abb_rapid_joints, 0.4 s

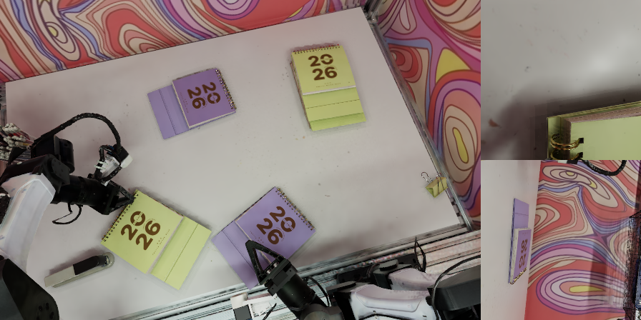R joints 91 85 13 63 62 -86, 146 -25 141, 88 46 -7, 2 10 99, 57. L joints 2 114 79 -63 27 43, 334 238 44, -11 -47 -87, -60 -67 44, 15. Camera 142 4 790, 28 -7 -96, -25 -97 0
T_ROB_R: MoveAbsJ [91.3,85.3,12.9,63.4,62.2,-86.3], vmax, fine, tool0;
T_ROB_R: g_MoveTo 56.8;
T_ROB_L: MoveAbsJ [1.6,113.8,78.7,-62.9,27.0,43.0], vmax, fine, tool0;
T_ROB_L: g_MoveTo 14.9;

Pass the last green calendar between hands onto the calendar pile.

T_ROB_R: g_MoveTo 56.9;
T_ROB_L: MoveAbsJ [-2.8,107.3,87.4,-71.9,29.8,29.9], vmax, fine, tool0;
T_ROB_L: g_MoveTo 0.0;
